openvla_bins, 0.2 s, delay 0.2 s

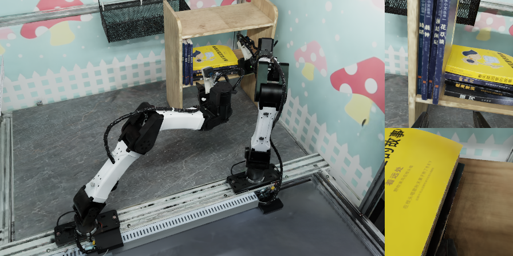R 195 -268 1517, -47 -15 87, 86 -30 42, 0. L 42 -168 1336, -36 -62 70, 93 -33 18, 40. Camera 1018, 1 -75 -66

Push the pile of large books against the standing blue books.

133 131 119 131 132 130 0 128 128 128 128 128 128 111
